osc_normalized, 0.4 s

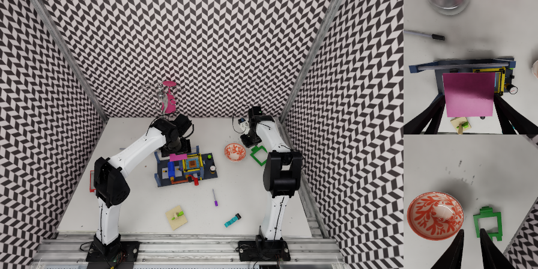R 461 -302 109, 28 -3 -96, 40 -91 14, 29. L 381 58 149, 26 -1 -97, 15 -99 5, 82. Camera -107 -60 880, 63 0 -77, 0 -100 -1

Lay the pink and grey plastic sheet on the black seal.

[-0.023, -0.283, -0.038, -0.047, -0.017, 0.060, 0.36, -0.023, -0.243, -0.075, 0.000, -0.003, 0.001, -0.65]
